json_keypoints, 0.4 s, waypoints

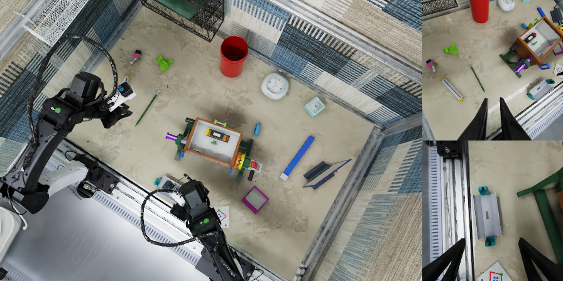R 117 -44 110, 5 50 -86, 100 -8 1, 88. L 254 252 238, 45 -36 -82, -48 -87 12, 19. Camera 163 -126 1189, 16 9 -98, 53 -85 0
{"right": {"points": [111.5, -104.4, 213.8, 63.4, -39.7, 109.8, 171.2, -47.9, 111.0]}, "left": {"points": [199.9, 295.8, 335.8, 244.2, 235.3, 240.1, 263.2, 269.5, 235.4]}}

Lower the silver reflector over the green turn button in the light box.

{"right": {"points": [111.7, -92.1, 194.0, 55.5, -32.5, 90.8, 163.9, -29.4, 90.6]}, "left": {"points": [205.2, 294.4, 338.3, 252.0, 231.6, 245.3, 271.1, 264.4, 240.7]}}
